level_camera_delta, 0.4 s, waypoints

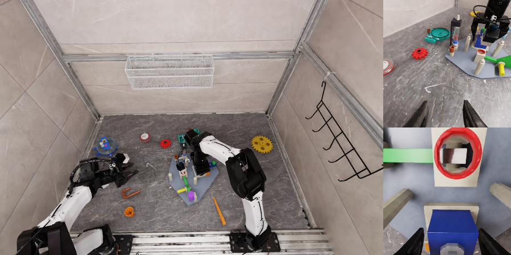R 32 851 430, -2 100 -1, -31 0 95, 68. L -276 761 383, 72 43 55, 61 -1 -79, 40. Camera 896, -1 77 64, 100 1 0

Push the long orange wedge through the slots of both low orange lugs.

R499481501500501501501 L521504499491504510488
